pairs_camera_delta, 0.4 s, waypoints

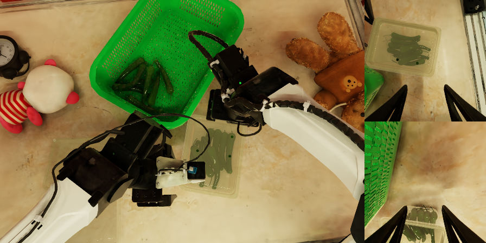R 109 -21 728, -8 12 99, 99 15 6, 69. L -24 119 639, 49 24 84, 1 96 -28, 72. Camera 749, 0 -28 -96

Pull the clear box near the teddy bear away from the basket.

R: position x=-11 y=+30 z=-13 rotation rx=+0.5 ry=-2.5 rz=-7.4 grip=+1 | L: grip=+1
